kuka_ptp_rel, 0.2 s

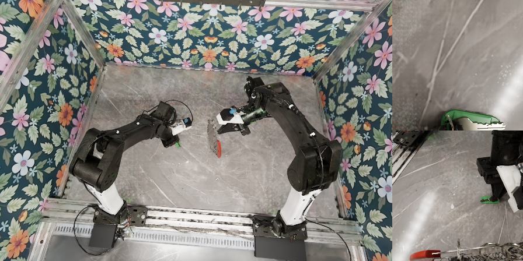R joints 19 114 100 -79 -54 -94, 307 -59 199, -31 75 -58, 93 38 -1, 1. L joints -21 107 61 -27 14 36, 334 133 20, 15 -31 -94, -87 -50 3, 7. Camera -2 16 884, 41 2 -91, 7 -100 0

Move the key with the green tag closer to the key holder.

R: GRIP(0.0)
L: PTP_REL {A1 -0.02, A2 -0.02, A3 0.02, A4 0.07, A5 -0.02, A6 -0.02}
L: GRIP(6.4)
